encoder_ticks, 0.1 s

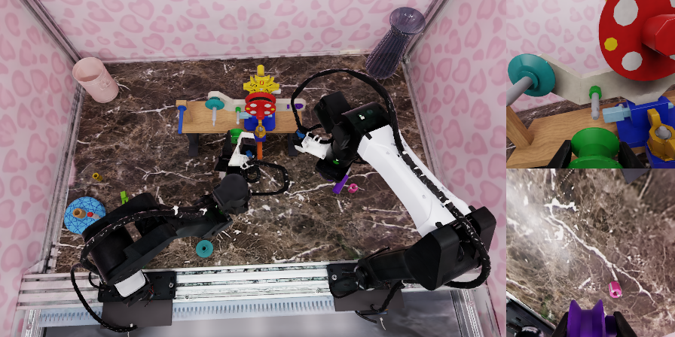R joints 21 90 79 -78 1 -33, 258 -208 153, -1 0 -100, 81 -58 0, 35. L joints -56 107 42 66 -55 19, 354 26 172, 100 -2 -3, -3 -95 -31, 38. Camera 5 -2 879, 34 -1 -94, -4 -100 0
2287,3069,2945,1162,2062,1668,35,1416,3266,2527,2795,1421,2260,38

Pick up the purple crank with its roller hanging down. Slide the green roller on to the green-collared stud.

2287,3069,2945,1162,2062,1668,21,1421,3269,2545,2815,1438,2263,25
